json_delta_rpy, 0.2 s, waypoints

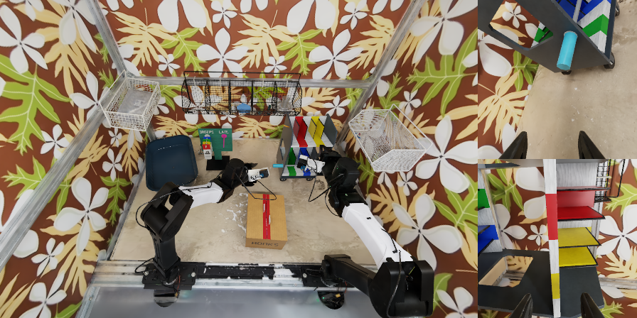R 397 -287 291, 99 2 -14, 14 -3 99, 40. L 406 -35 151, 66 -65 -37, -66 -27 -70, 42. Camera -130 44 880, 63 0 -77, 1 -100 1

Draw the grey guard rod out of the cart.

{"right": {"position": {"x": -0.1, "y": 1.1, "z": 3.4}, "rotation": {"roll": -1.6, "pitch": 0.4, "yaw": 0.5}, "grip": 0.42}, "left": {"position": {"x": 4.4, "y": -39.6, "z": 2.4}, "rotation": {"roll": 3.5, "pitch": -2.2, "yaw": -7.5}, "grip": 0.44}}
